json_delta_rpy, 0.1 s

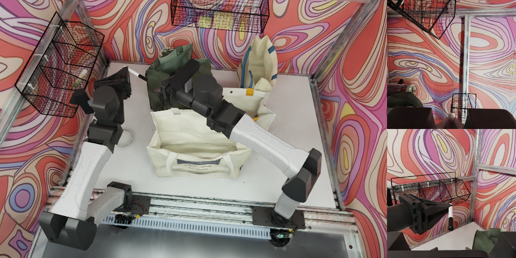R 296 168 383, 51 86 -3, 86 -51 1, 40. L 356 289 383, 96 28 -4, 4 -1 100, 8. Camera -155 27 961, 48 3 -88, 9 -100 1

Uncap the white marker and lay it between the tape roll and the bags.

{"left": {"position": {"x": 0.0, "y": -0.1, "z": 0.4}, "grip": 0.00}}
